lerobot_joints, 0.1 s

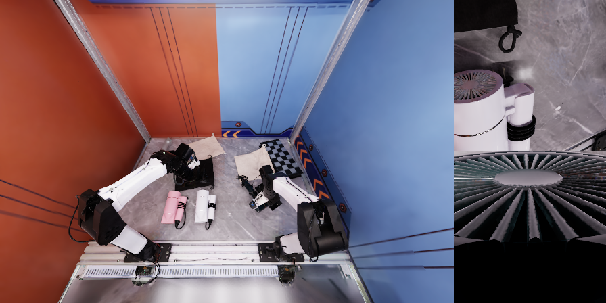R joints 10 87 49 -50 5 -111, 240 -280 31, 5 -9 -99, 86 50 0, 93. L joints -28 96 82 -62 26 -32, 277 76 155, -1 -49 -87, 2 -87 49, 84. Camera -54 -64 793, 65 0 -76, 0 -100 -1
{"right_j1.pos": 9.6, "right_j2.pos": 86.8, "right_j3.pos": 48.5, "right_j4.pos": -50.1, "right_j5.pos": 5.2, "right_j6.pos": -111.0, "right_grip.pos": 99, "left_j1.pos": -28.0, "left_j2.pos": 95.5, "left_j3.pos": 81.6, "left_j4.pos": -61.7, "left_j5.pos": 25.7, "left_j6.pos": -32.0, "left_grip.pos": 90}

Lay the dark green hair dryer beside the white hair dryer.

{"right_j1.pos": 9.5, "right_j2.pos": 86.8, "right_j3.pos": 48.5, "right_j4.pos": -50.1, "right_j5.pos": 5.2, "right_j6.pos": -111.0, "right_grip.pos": 57, "left_j1.pos": -28.0, "left_j2.pos": 95.5, "left_j3.pos": 81.6, "left_j4.pos": -61.7, "left_j5.pos": 25.7, "left_j6.pos": -32.0, "left_grip.pos": 91}
